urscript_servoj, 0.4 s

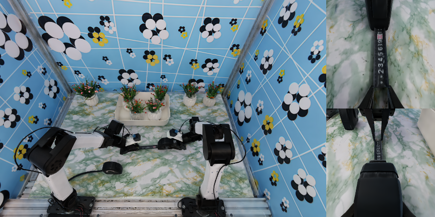R joints 3 114 61 -41 -60 -95, 307 -145 41, -7 86 -50, 100 8 0, 42. L joints -28 105 48 -2 37 46, 286 38 19, 7 -72 -69, -100 -10 1, 22. Camera -101 -96 873, 62 -1 -78, 2 -100 3
servoj([0.0560, 1.9953, 1.0682, -0.7110, -1.0488, -1.6523]) # right
rq_move(138) # right
servoj([-0.4808, 1.8372, 0.8402, -0.0408, 0.6470, 0.8058]) # left
rq_move(195) # left

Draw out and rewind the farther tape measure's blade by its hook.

rq_move(255) # right
servoj([-0.6441, 1.9754, 0.9956, 0.0441, 0.5681, 0.6390]) # left
rq_move(255) # left
